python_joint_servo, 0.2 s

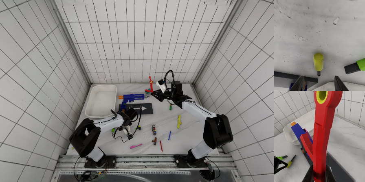R joints 16 94 68 -1 -43 -2, 408 -62 244, 42 83 -36, 81 -53 -27, 15. L joints -40 90 50 -43 -20 110, 245 167 51, 30 17 -94, -50 87 0, 40. Camera -120 61 893, 65 0 -76, 0 -100 0
right.servo_j([0.285, 1.642, 1.181, -0.019, -0.742, -0.028])
right.gripper.move(0.015)
left.servo_j([-0.696, 1.563, 0.868, -0.756, -0.345, 1.912])
left.gripper.move(0.040)

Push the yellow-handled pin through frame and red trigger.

right.gripper.move(0.000)
left.servo_j([-0.656, 1.620, 0.827, -0.622, -0.319, 1.958])
